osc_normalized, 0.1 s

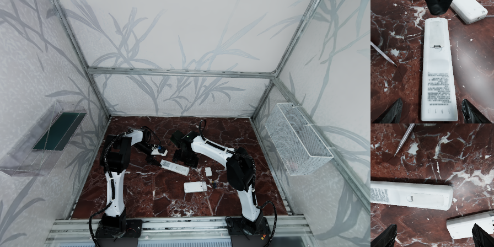R 290 0 90, 2 7 -100, -31 -95 -7, 89. L 345 131 39, -24 -72 -65, -94 34 -3, 70. Camera -117 42 894, 66 -5 -75, -2 -100 5

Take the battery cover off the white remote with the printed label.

[0.000, 0.000, 0.000, 0.000, 0.000, 0.000, -0.94, 0.000, -0.001, 0.003, 0.000, 0.000, 0.000, -0.49]
